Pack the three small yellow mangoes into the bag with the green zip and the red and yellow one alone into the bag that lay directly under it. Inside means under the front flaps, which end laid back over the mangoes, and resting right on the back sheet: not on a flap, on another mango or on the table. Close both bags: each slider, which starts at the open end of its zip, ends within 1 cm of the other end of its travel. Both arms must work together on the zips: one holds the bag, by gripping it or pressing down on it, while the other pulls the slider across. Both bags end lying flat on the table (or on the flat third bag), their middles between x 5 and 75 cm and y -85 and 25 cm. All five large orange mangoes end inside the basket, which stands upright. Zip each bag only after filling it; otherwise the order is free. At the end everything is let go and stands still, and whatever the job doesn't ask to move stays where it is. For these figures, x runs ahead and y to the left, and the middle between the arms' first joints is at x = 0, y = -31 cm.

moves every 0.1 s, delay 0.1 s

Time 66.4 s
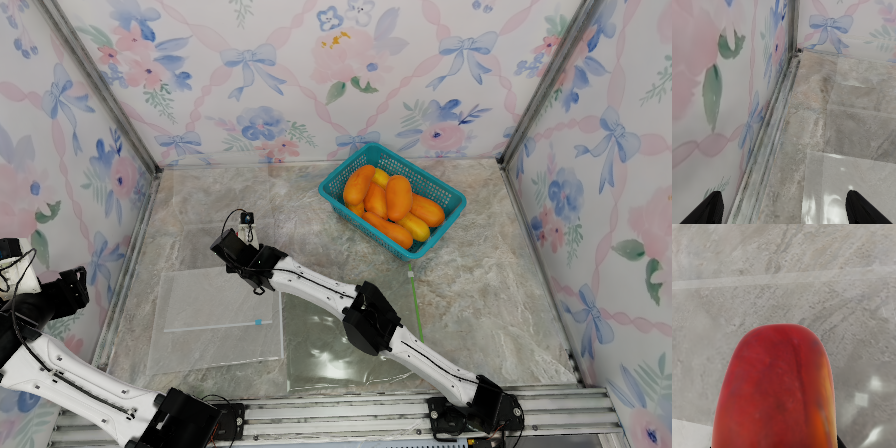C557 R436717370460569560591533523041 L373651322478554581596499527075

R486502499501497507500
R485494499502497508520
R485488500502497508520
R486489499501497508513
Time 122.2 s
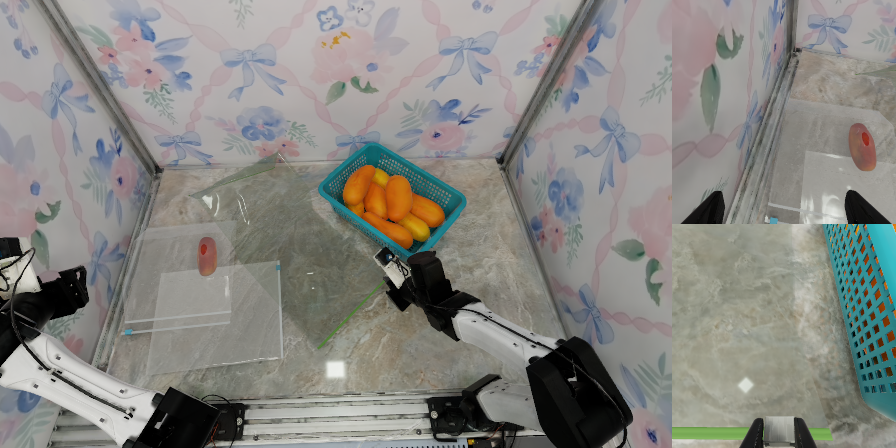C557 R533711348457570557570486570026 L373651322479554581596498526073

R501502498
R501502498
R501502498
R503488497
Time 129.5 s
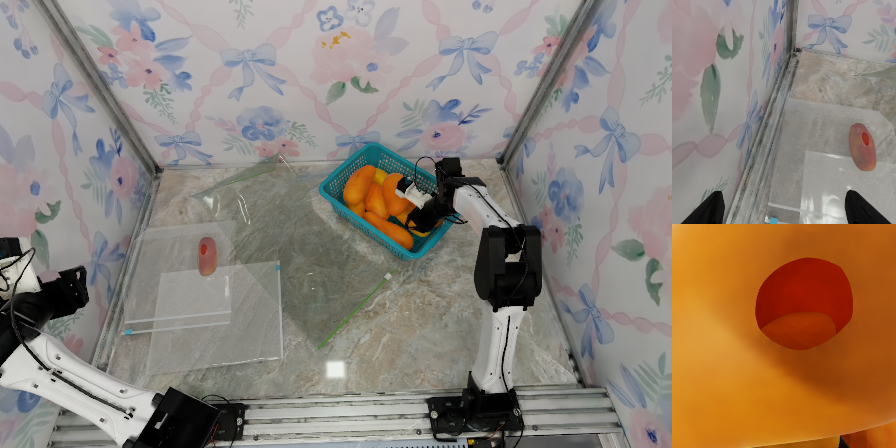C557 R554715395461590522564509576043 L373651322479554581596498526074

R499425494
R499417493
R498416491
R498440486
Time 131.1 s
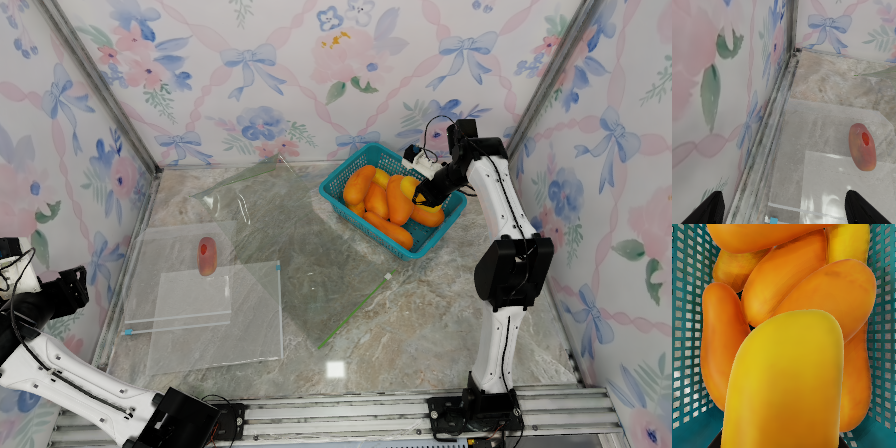C557 R555687394461590522564509576043 L373651322479554581596498526074

R499496500
R499497500
R500497500
R500497500
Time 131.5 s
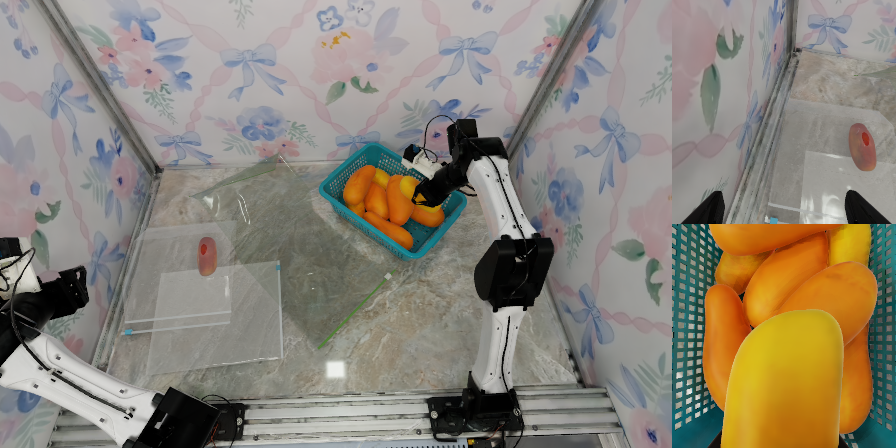C557 R554686394460589522564510576043 L373651322479554581596498526074

R500497500
R500497500
R500498500
hold
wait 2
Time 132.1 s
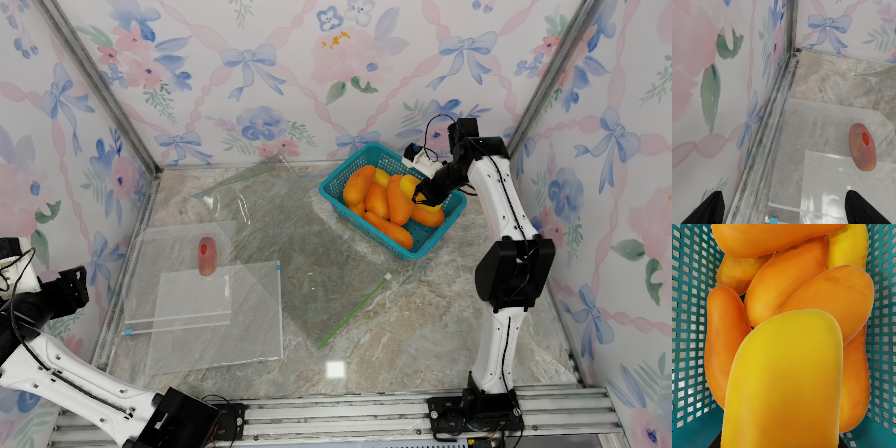C557 R554685394460589523564509577043 L373651322479554581596498526074

R500502501
R500502500
R486500496500501500500
R472499492500502500500
R461496489
R458493491500505499500
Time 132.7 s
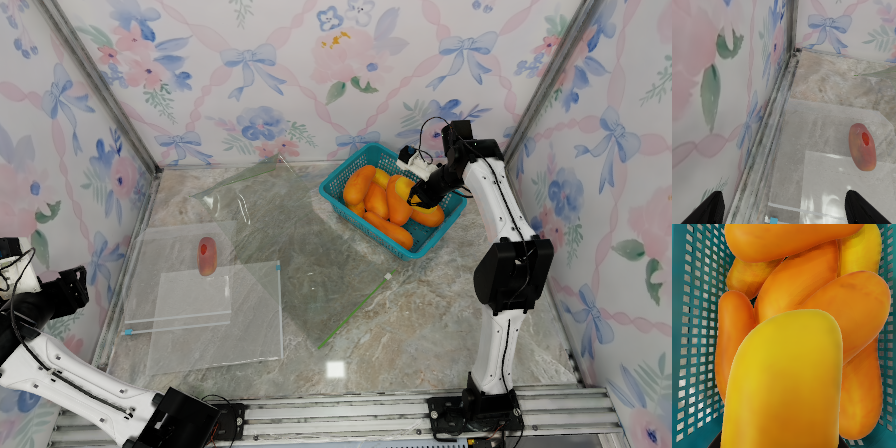C557 R549685392459589522562510578043 L373651322479554581596498526074

R462493493501507499500
R468496494500509498500
R468499493499509498500
R467499494500509498500
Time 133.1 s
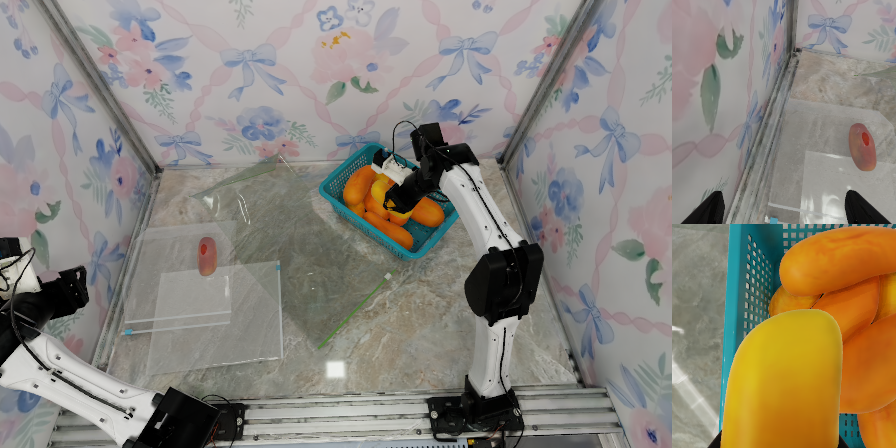C557 R533683387459588522562510578043 L373651322479554581596498526074

R472501495500509498500
R472505495500509498500
R471507496501509498500
R473508497501508498500
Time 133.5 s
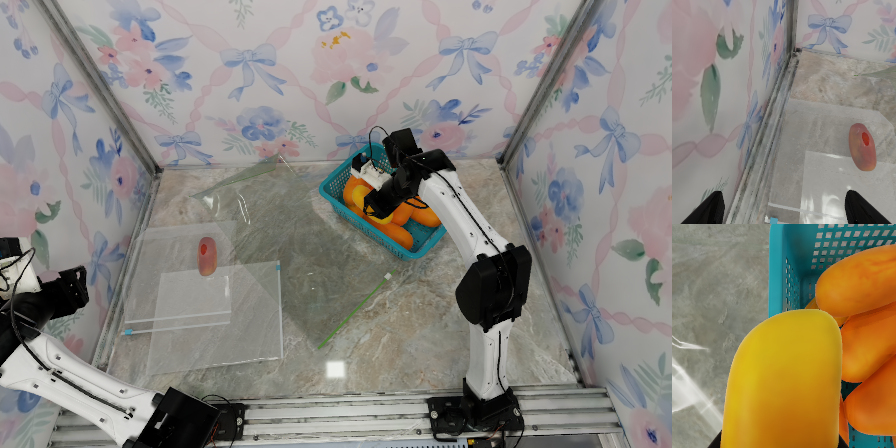C557 R521683383460589523565510576043 L373651322479554581596498526074

R472514497501508498500
R473520499502508498500
R474526499502508498500
R475529501502508498500
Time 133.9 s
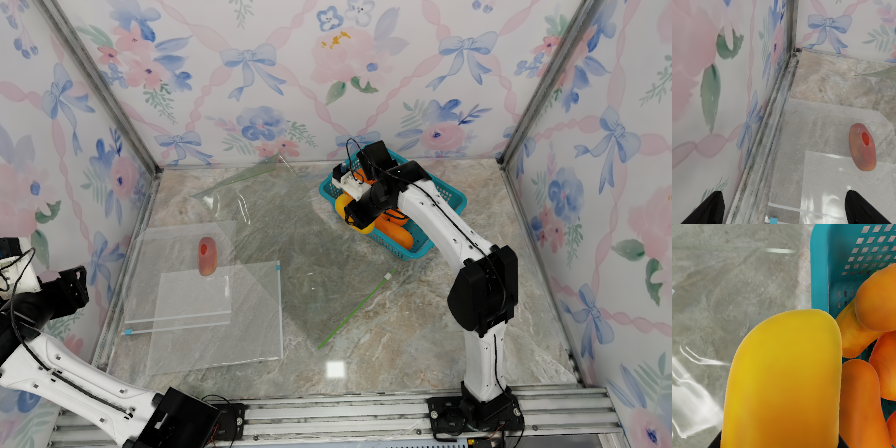C557 R510688379462590522567510574043 L373651322479554581596498526074

R476530504503508499500
R479531507504508499500
R482539508503507499500
R483544509503506499500
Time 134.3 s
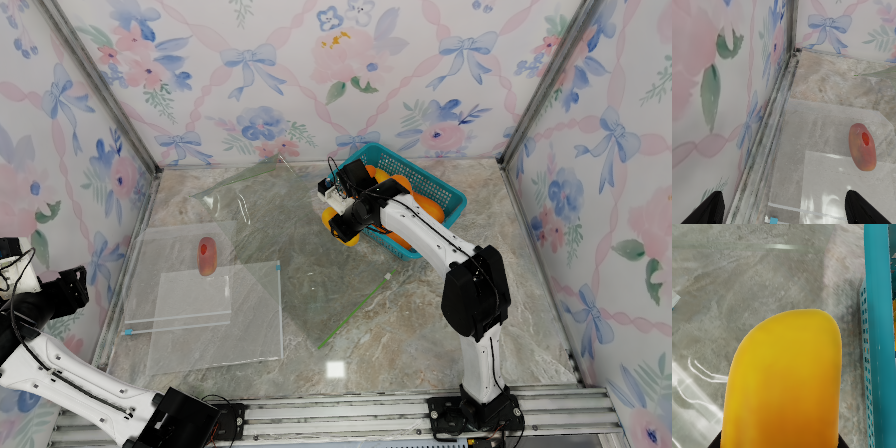C557 R502696375462589524568509572043 L373651322479554581596498526074

R483548510502505499500
R486552510501505498500
R489554510501505498500
R495550509501504498500
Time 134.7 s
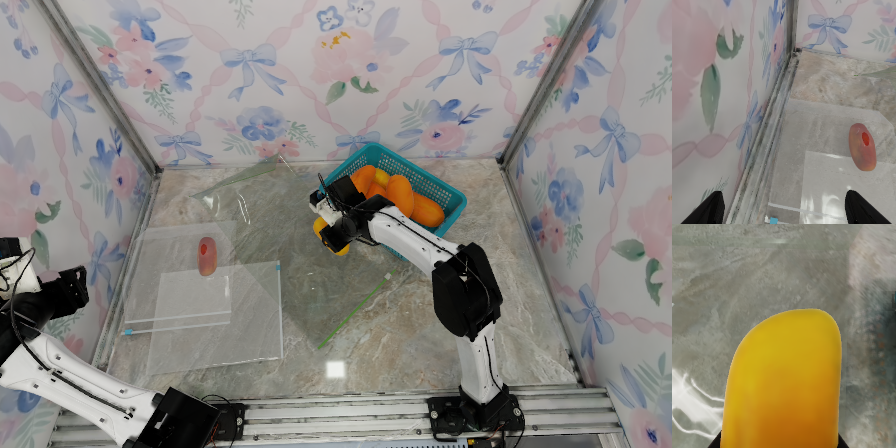C557 R496707375461589525569510572043 L373651322479554581596498526074

R499545510501504498500
R500532510502504498500
R501523509502504498500
R502517508501504498520
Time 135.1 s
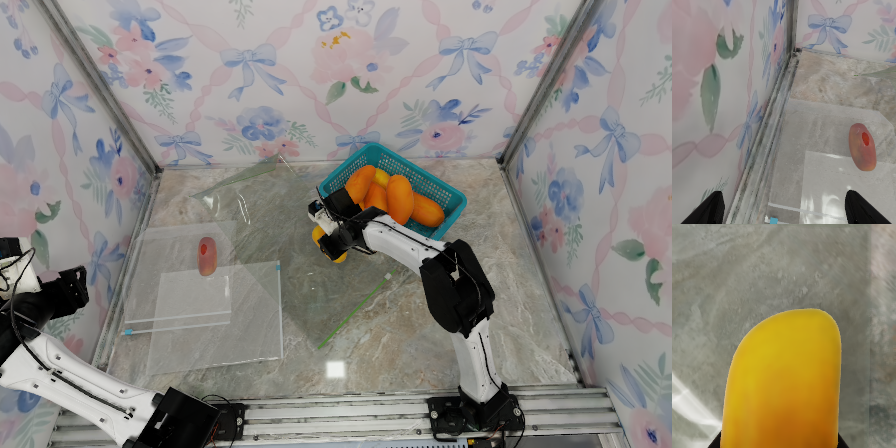C557 R495716375461589525569510571043 L373651322479554581596498526074

R502516506500503497520
R503517505500503497513
R504517504499503497500
R503515503499503497500
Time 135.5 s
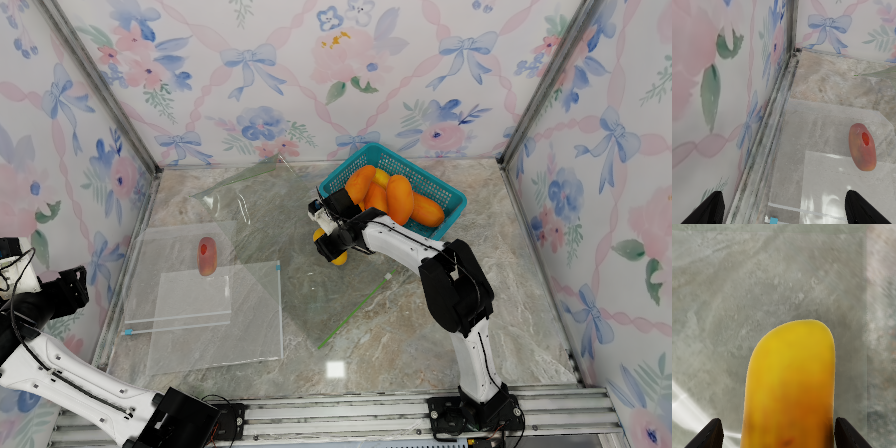C557 R495717376461588527570509571062 L373651322479554581596498526074

R503511502499502498500
R507484497
R510459491
R513438488
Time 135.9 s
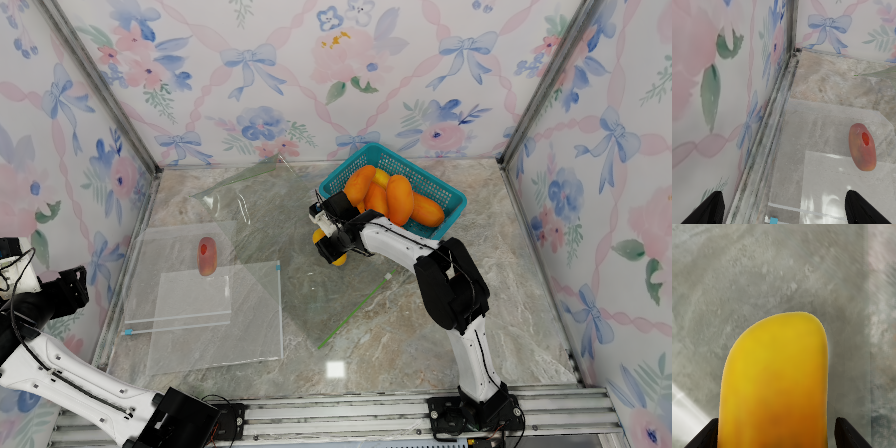C557 R496720376465590526572508569062 L373651322479554581596498526074

R514418487
R509428493503500502500
R516437496
R525450497499501500500
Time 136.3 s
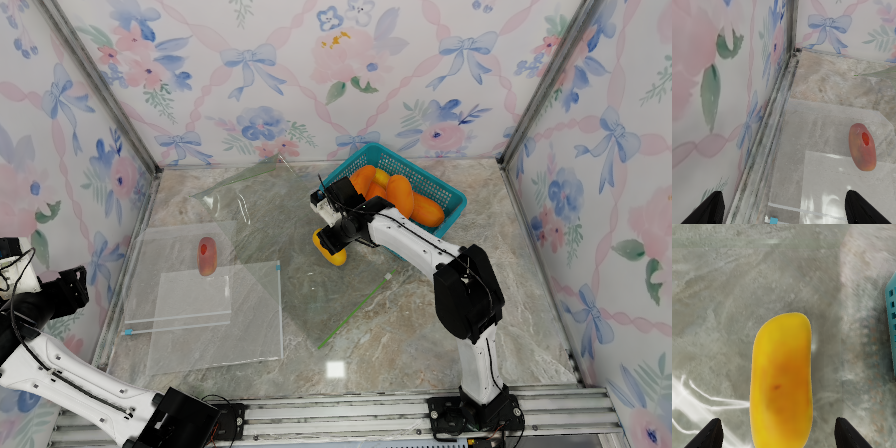C557 R497702374463589528571508570062 L373651322479554581596498526074

R536463503497503500507
R544467511498505501507
R541471512499504502505
R538474513500503504507
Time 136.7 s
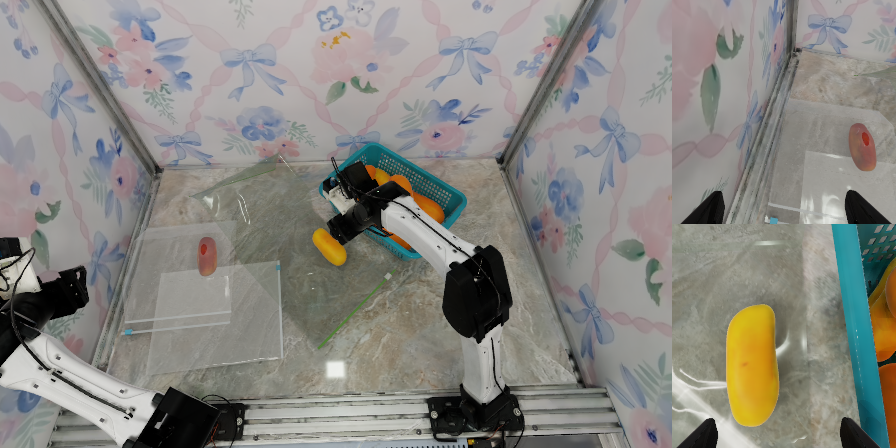C557 R507696378467590528576508565068 L373651322479554581596498526074

R535475514501502505506
R535477516501502505500
R537476519501502505506
R536478520501502505506
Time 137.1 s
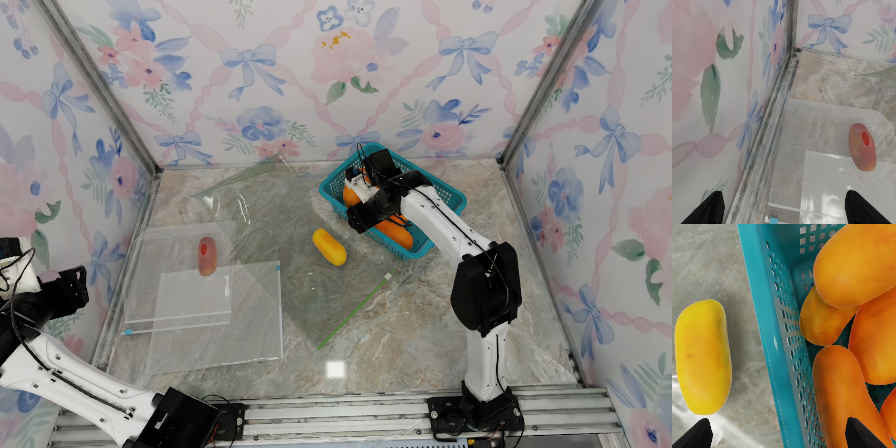C557 R520693386467589530580510559076 L373651322479554581596498526074

R534485518500502505500
R535494517498502504507
R535498517496502504507
R535496518496502504500
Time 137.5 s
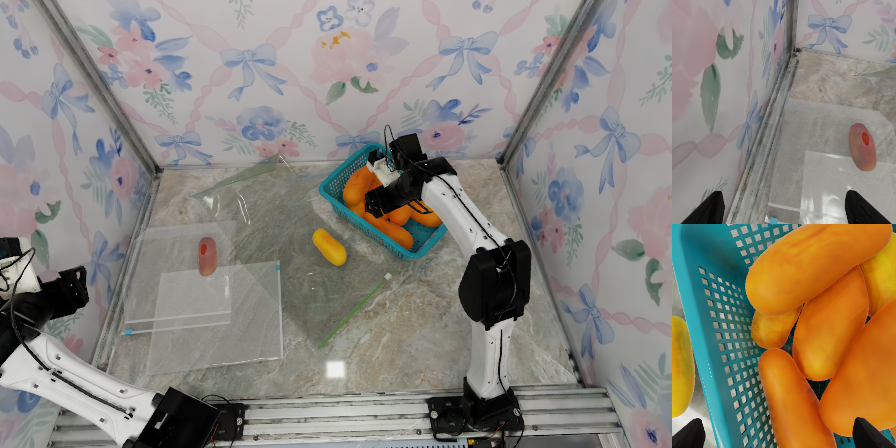C557 R531690393466588533583511554083 L373651322479554581596498526074

R536495518497502504506
R534494515497502504506
R531496512497501504500
R519497505497500504500
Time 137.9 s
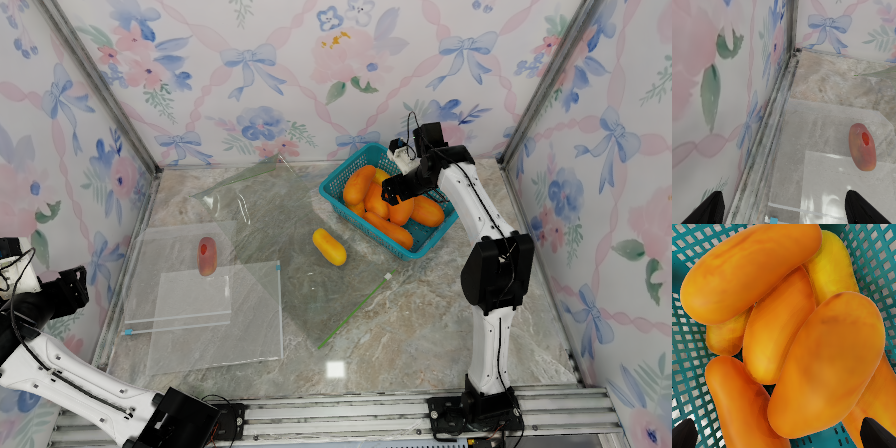C557 R543690402467588535586514548090 L373651322479554581596498526074

R514502502497498504500
R510504501498497503500
R510505503499497503500
R512504504499498503500
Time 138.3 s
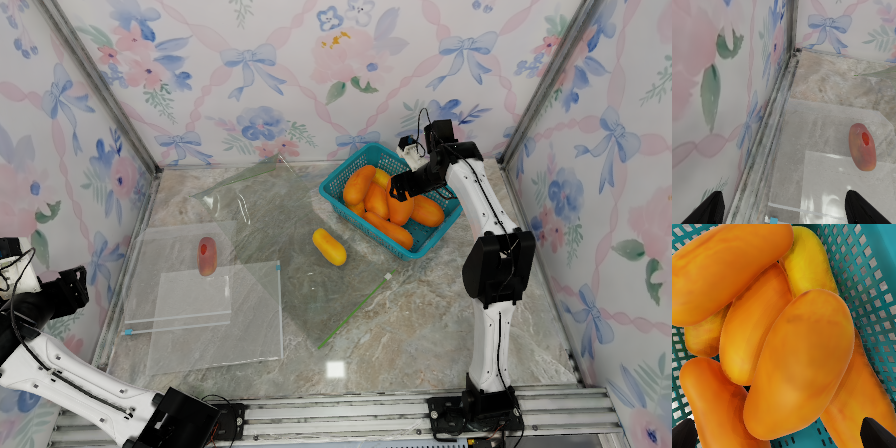C557 R548692404466588533587516547090 L373651322479554581596498526074

R511502504500498503500
R509500504501498503500
R507499504501498503500
R506499504501498503500
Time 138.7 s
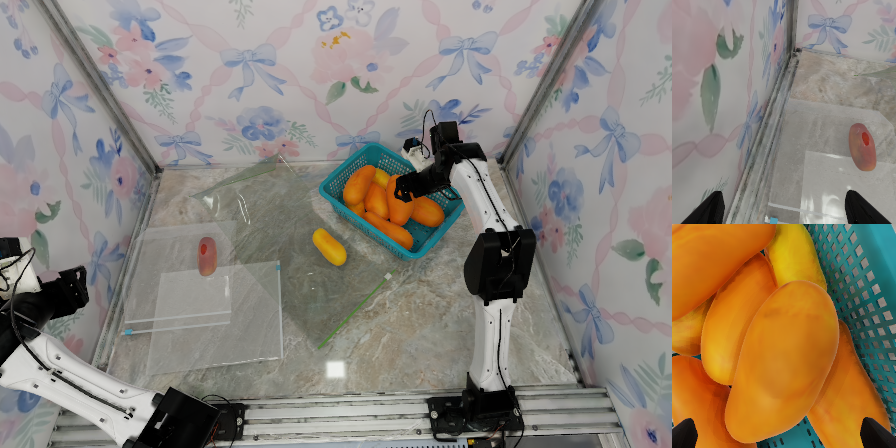C557 R551695406466588532587517546090 L373651322479554581596498526074

R507501505501498503500
R507499505501498503500
R505495504502498502500
R502493503502498502500
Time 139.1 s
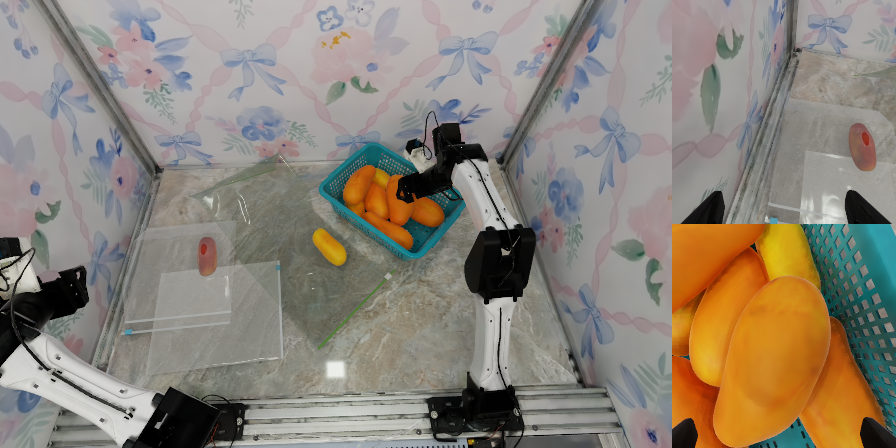C557 R553697406466589532587517545090 L373651322479554581596498526074

R501492502502498502500
R500492502502498503500
R500492502502498503500
R501494501501498502500
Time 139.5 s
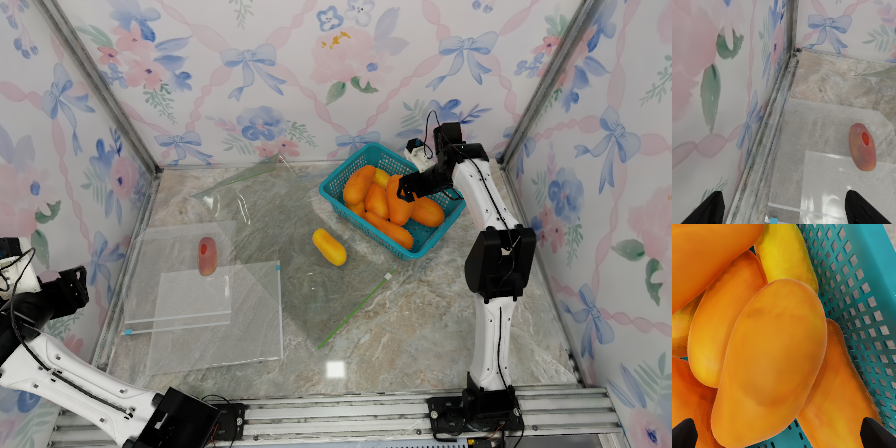C557 R553696407465588532587517546090 L373651322479554581596498526074

R501496500
hold
R500503497
R500504496
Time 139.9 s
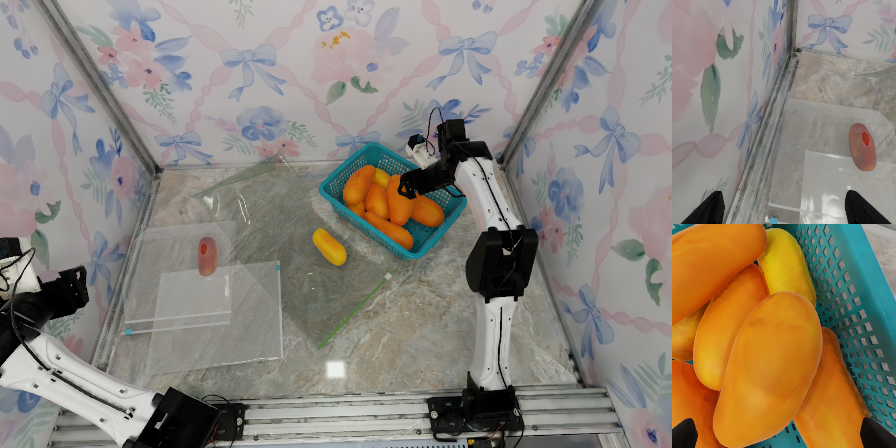C557 R553694408464587534586518548090 L373651322479554581596498526074

R500503497
R500502498
hold
hold
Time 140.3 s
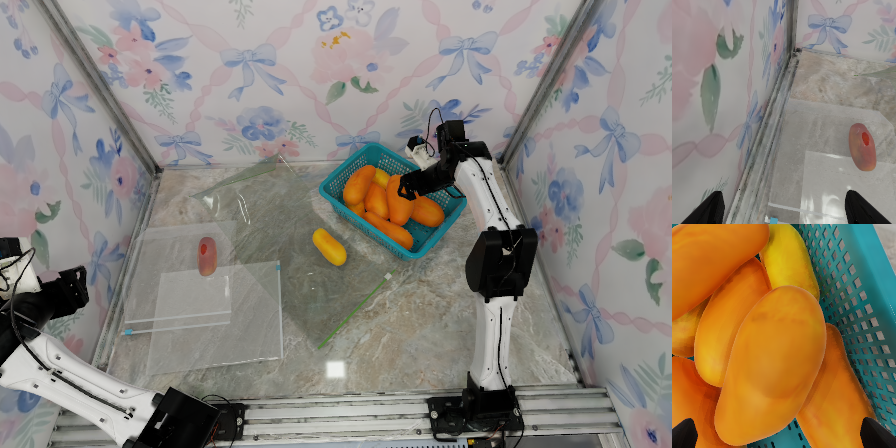C557 R553695407463587532586518548090 L373651322479554581596498526074

hold
R497505500502507499500
R494509500504513497500
R492508500506519496500
R489491507513522494500
R488478515518523494500
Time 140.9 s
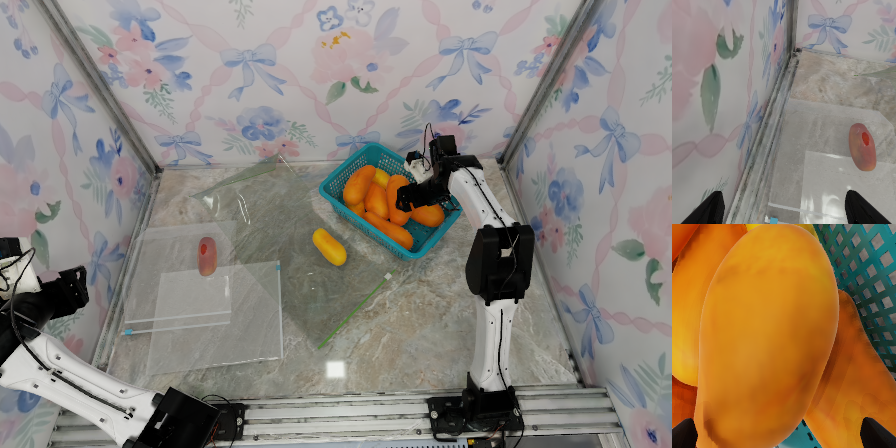C557 R553706403470591529591518537090 L373651322479554581596498526074

R492476518519525494500
R496486524516520496500
R499498527512514497500
R500506529510509498500
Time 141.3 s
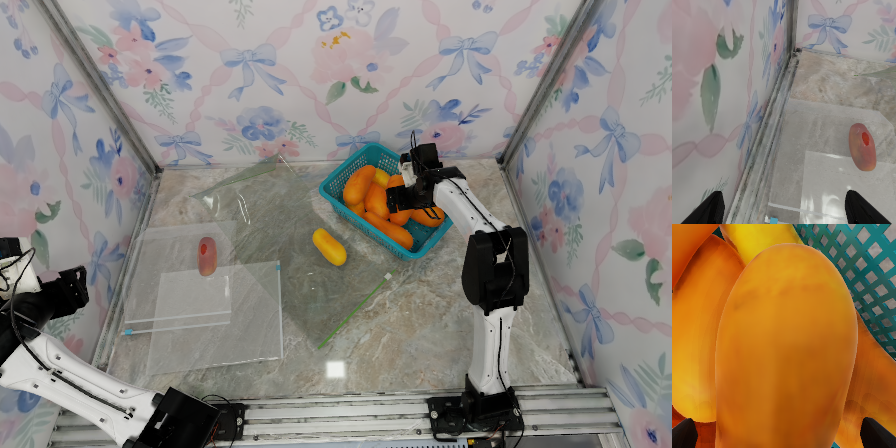C557 R548706405480588542597511523090 L373651322479554581596498526074

R499518529507506499500
R498514523505504499500
R498502517506503499500
R498492513506502499500
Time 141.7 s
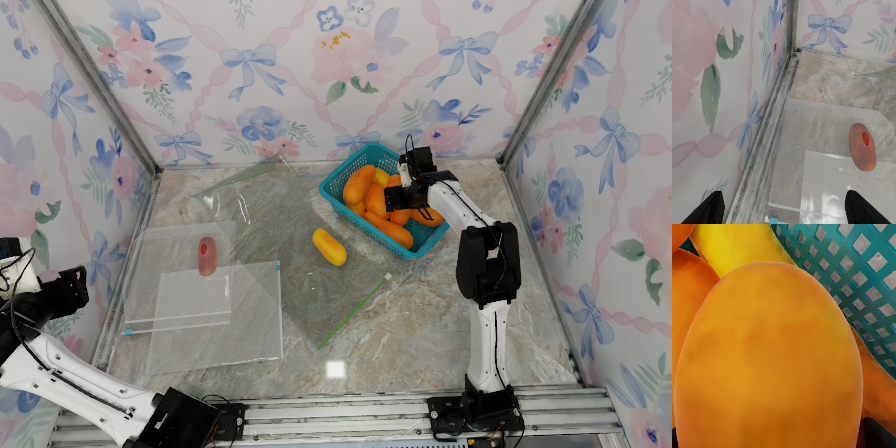C557 R548713410482588545598510519090 L373651322479554581596498526074

R498492511506502499500
R498493510505502499495
R498493510505502499495
R498493509505502499492
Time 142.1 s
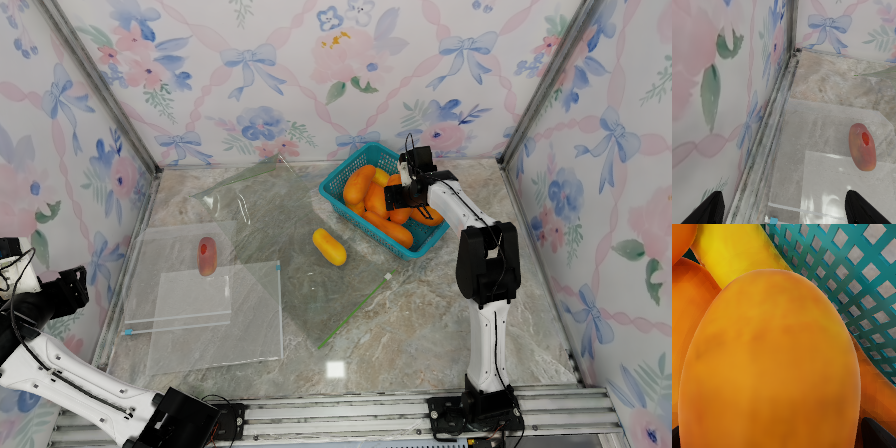C557 R548712411482587547598510519088 L373651322479554581596498526074

R499495506504501499492
R500497504502501499492
R501499502501501499492
R502500500500501499492
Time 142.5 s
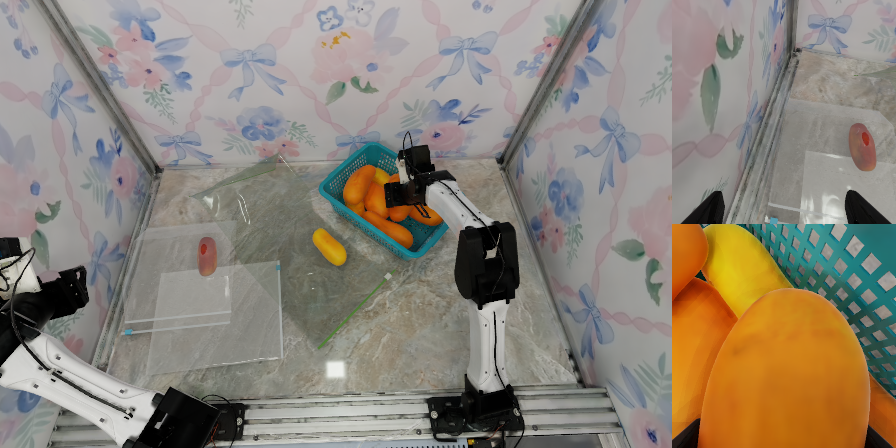C557 R546711413483585550598509518077 L373651322479554581596498526074

R503500499500501499492
R502500499499500500492
R502501499499500500492
R502500498499500500492
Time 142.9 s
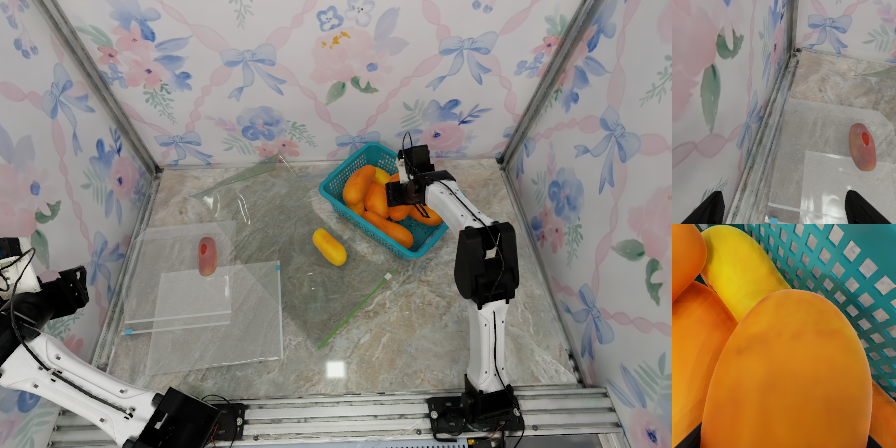C557 R547711413484585551598508518070 L373651322479554581596498526074

R501501498499500500495
R500501498499500500495
R500488498499500500506
R500475498
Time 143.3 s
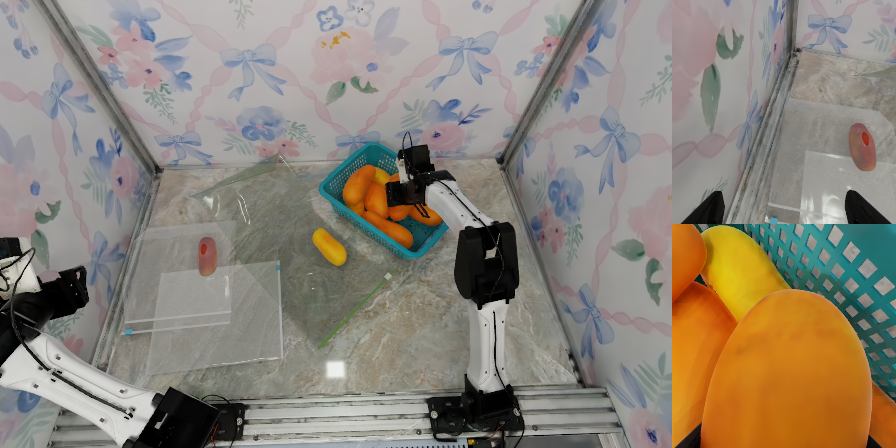C557 R547710413484585551598508518069 L373651322479554581596498526074

R500459499
R500451498
R500447494
R500449491496499500500
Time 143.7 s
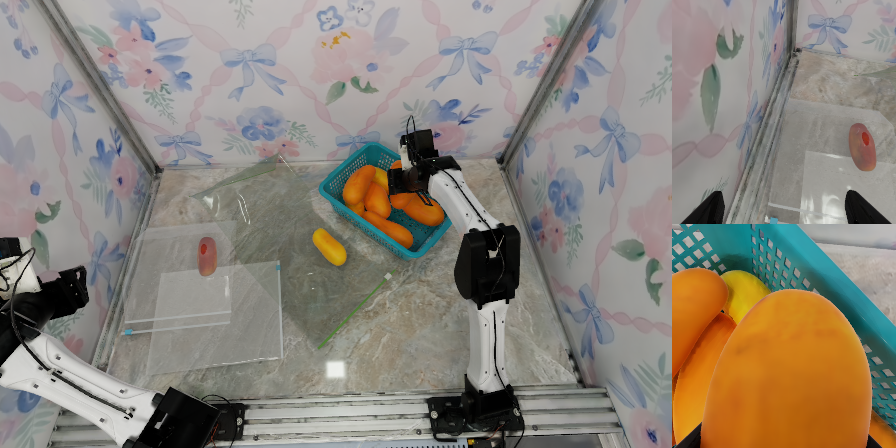C557 R546696415484583554598508518069 L373651322479554581596498526074

R500472488494499500500
R501496486492499500500
R501515485490499499500
R500516489492499500500
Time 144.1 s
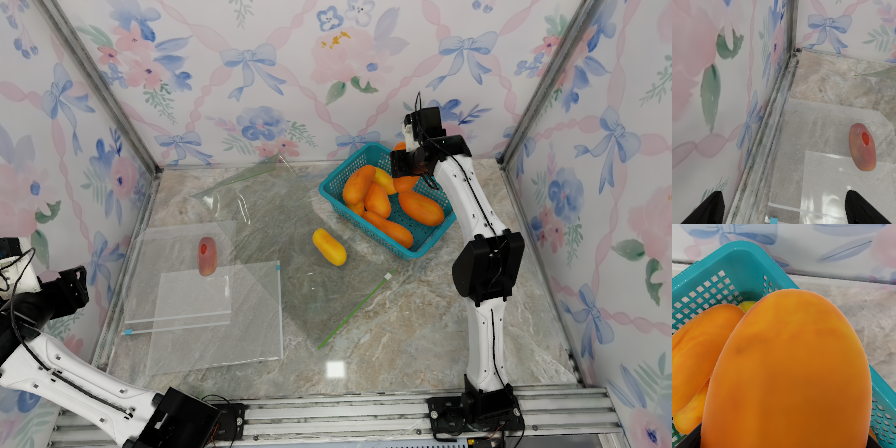C557 R547683415484582555598508518069 L373651322479554581596498526074

R499509494496499500500
R499502496
R498501497
R498501498
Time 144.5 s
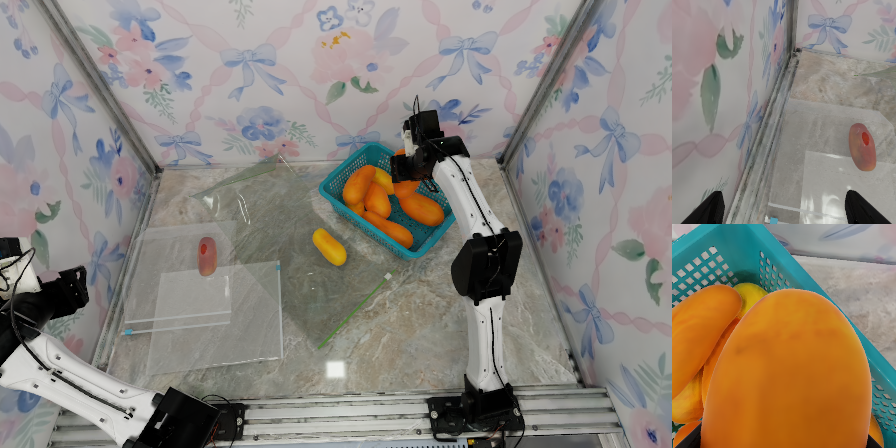C557 R547686414485585551598508517069 L373651322479554581596498526074

R498500498
R499497499
R500497499
R500496500
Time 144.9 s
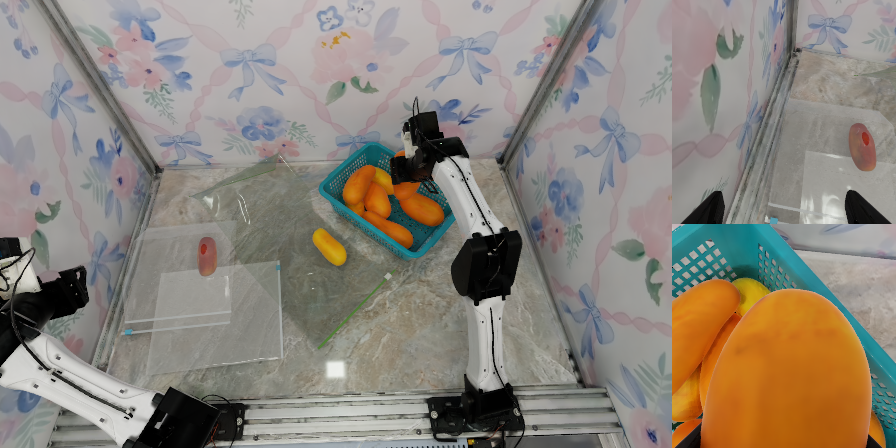C557 R547687413485586549598507517069 L373651322479554581596498526074

R499495500
R499494501
R499494501
R499494501
R499494500
R500494501
R500495501
R500495501
R500496501
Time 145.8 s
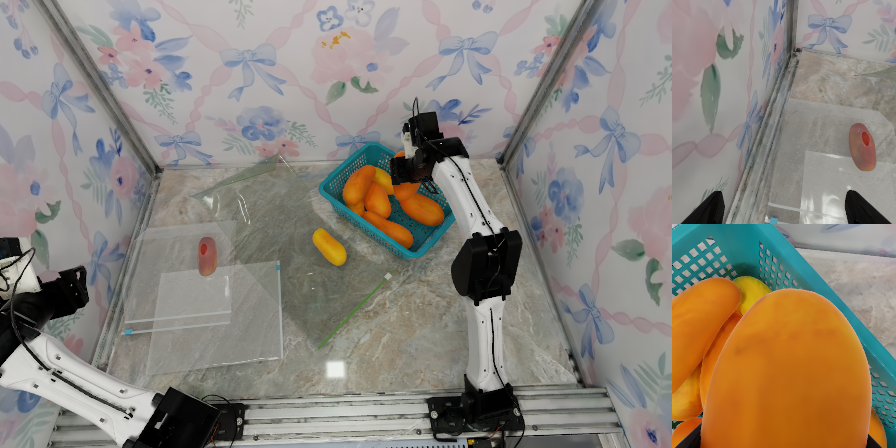C557 R547688413484586549598508518069 L373651322479554581596498526074

R500496501
R500497501
R500498501
hold
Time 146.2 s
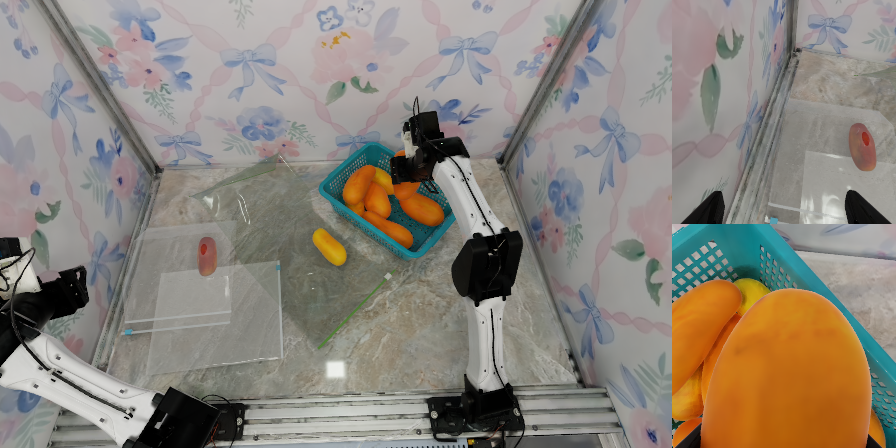C557 R547687413484585550598508518069 L373651322479554581596498526074

hold
R508498488498502500500
R518497476496503500500
R525497465494505501500
R523498473496505501500
R525501474495505501500
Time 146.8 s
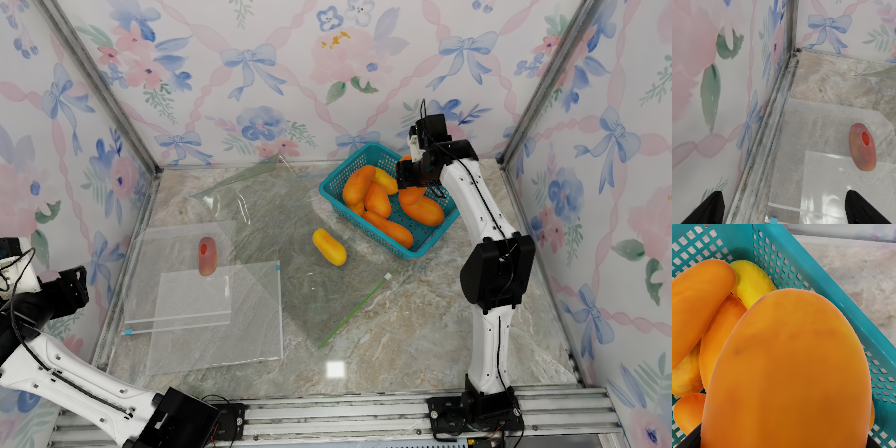C557 R551684406485587548598508516069 L373651322479554581596498526074

R524507472494505500500
R526511465491506500500
R521510472493505500500
R522506471493505501500
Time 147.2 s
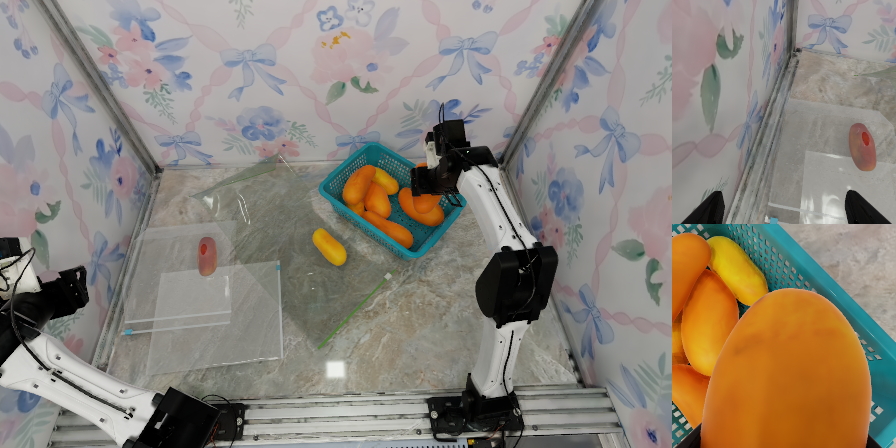C557 R559682398487588546599509511069 L373651322479554581596498526074

R523508467491505501500
R527510460489506501500
R522511467490505500500
R522511465490505501500
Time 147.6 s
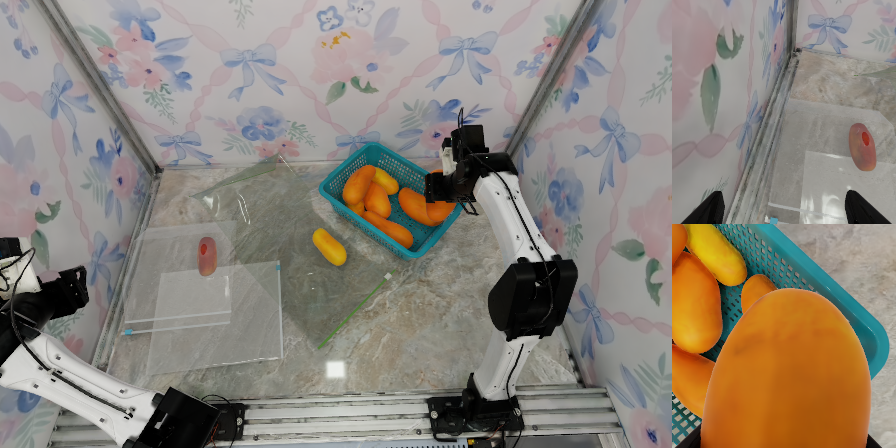C557 R566680390489589544599510505069 L373651322479554581596498526074

R522512463489505501500
R527514456488506501500
R521513465489504500500
R519516465489504500500
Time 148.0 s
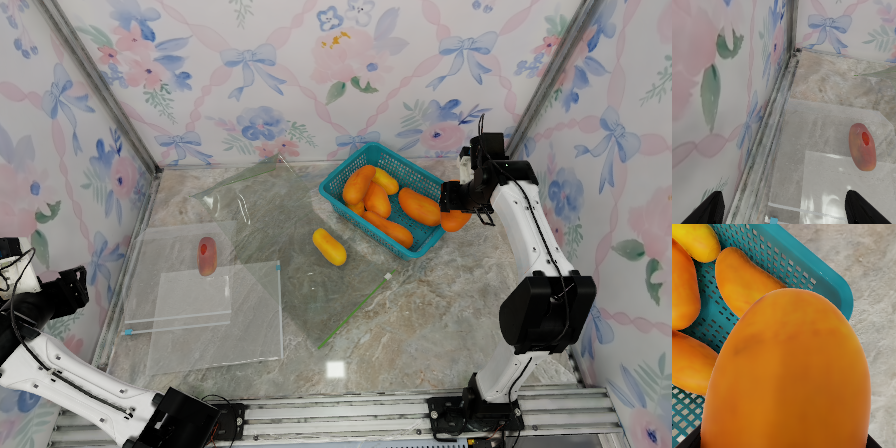C557 R574679381491591541599510498069 L373651322479554581596498526074

R520522464488504501500
R521526462487504501500
R521533464488504501500
R517538468489503501500
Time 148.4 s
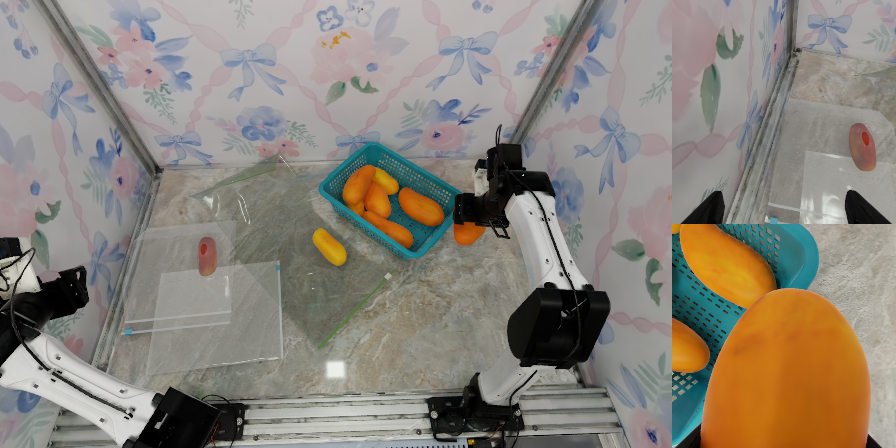C557 R581682372493593536599510493069 L373651322479554581596498526074

R516545470490503501500
R515548478492503501500
R513550485494502501500
R510550489496502501500
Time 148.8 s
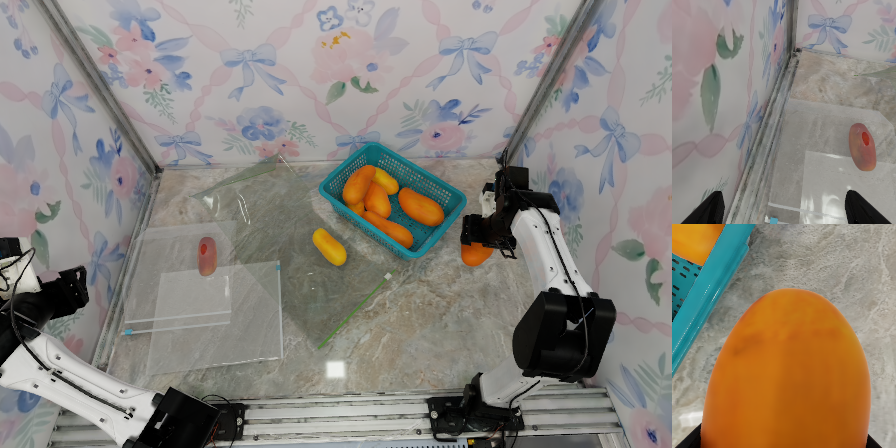C557 R587694364494596528599510488069 L373651322479554581596498526074

R506537494497501501500
R504537497
R502540501
R501548498
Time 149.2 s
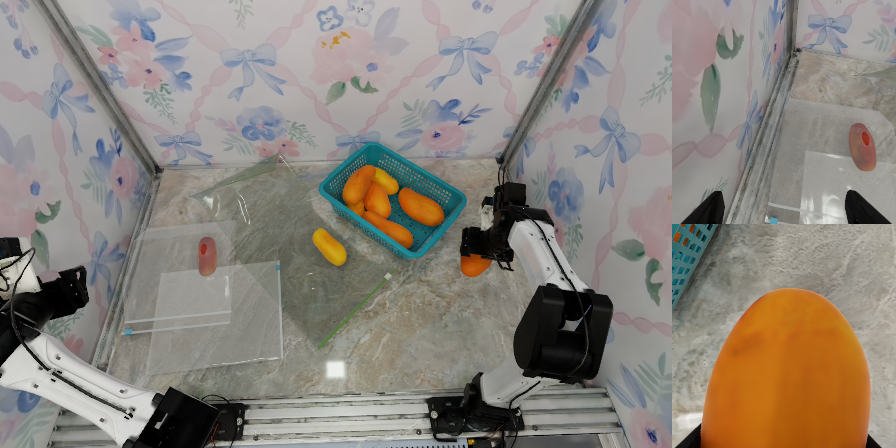C557 R588704362494596528599510487069 L373651322479554581596498526074

R501549497496500501500
R501547498496500501500
R501537498496500501500
R501527496495500501500
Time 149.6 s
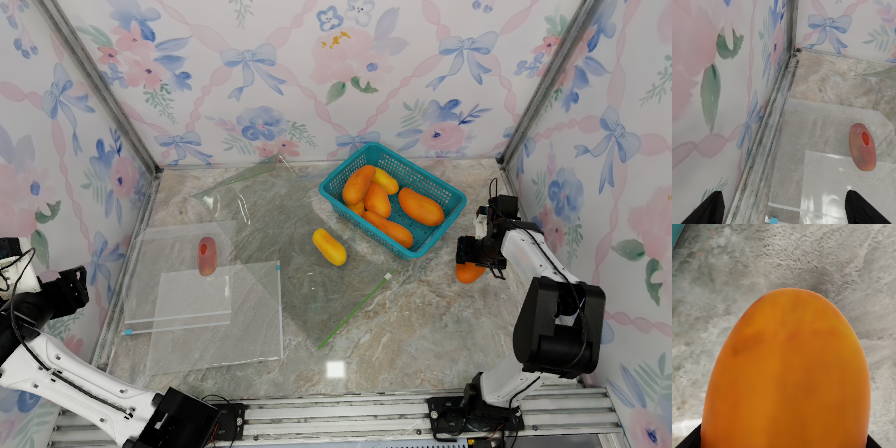C557 R588714363494596529599510487069 L373651322479554581596498526074

R501519495495500501522
R500518492494500501522
R500519491494500501513
R500519490493500501500
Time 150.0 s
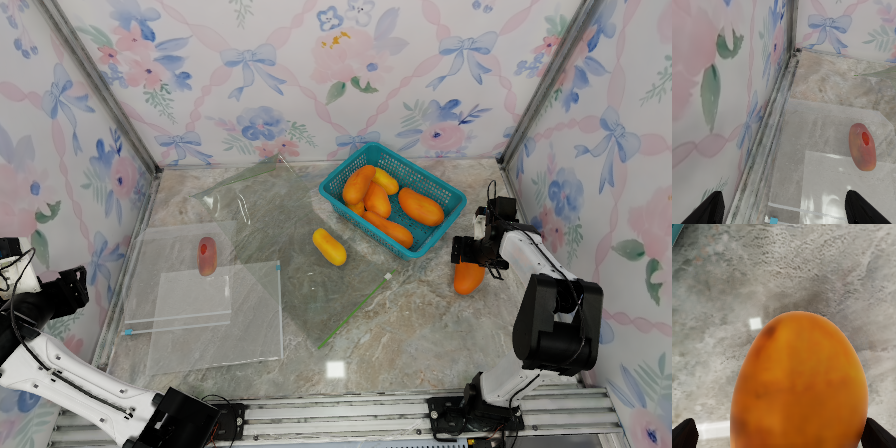C557 R589715364495595530599510487090 L373651322479554581596498526074

R499517489493501501500
R499514489494501501500
R497486489495500501500
R497459489496500501500
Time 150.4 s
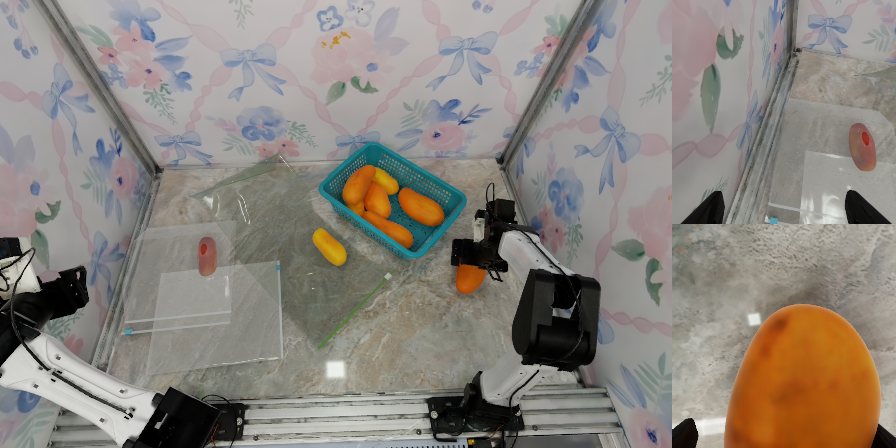C557 R589718363495596527599509487090 L373651322479554581596498526074

R495434495503500501500
R493416500511499500500
R480420505515498499500
R469432511516498499500
